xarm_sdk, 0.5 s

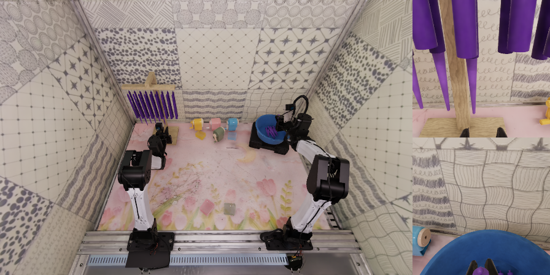R 562 -343 229, 95 20 -25, 21 -98 0, 8. L 552 301 146, 100 -3 -2, -3 -100 0, 22. Camera -119 61 881, 63 0 -77, 0 -100 0
right.set_servo_cartesian([561.5, -343.4, 229.1, -179.2, -75.8, 11.2])
right.set_gripper_position(74)
left.set_servo_cartesian([552.2, 301.1, 146.5, -165.4, -89.1, -16.3])
left.set_gripper_position(198)

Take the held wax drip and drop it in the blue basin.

right.set_servo_cartesian([563.7, -357.6, 226.5, -178.1, -74.5, 8.2])
right.set_gripper_position(0)
left.set_servo_cartesian([559.1, 308.0, 145.9, -171.9, -89.0, -9.6])
left.set_gripper_position(199)
